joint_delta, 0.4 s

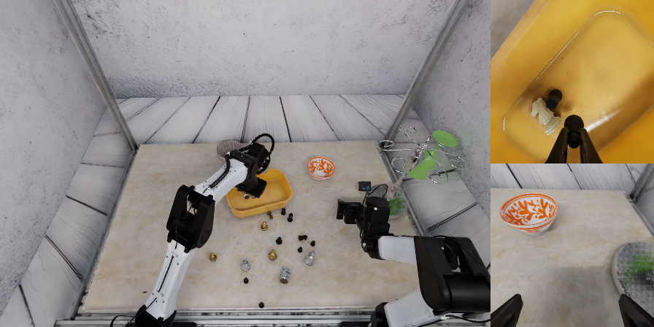R joints -1 89 25 34 3 -1, 392 -319 81, 88 -7 -48, -5 -100 5, 96. L joints -31 137 120 -57 1 1, 456 35 52, 22 -13 -97, -52 -86 0, 11. Camera -122 55 887, 66 1 -76, 0 -100 -1

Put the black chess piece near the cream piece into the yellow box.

L497516492506498498489
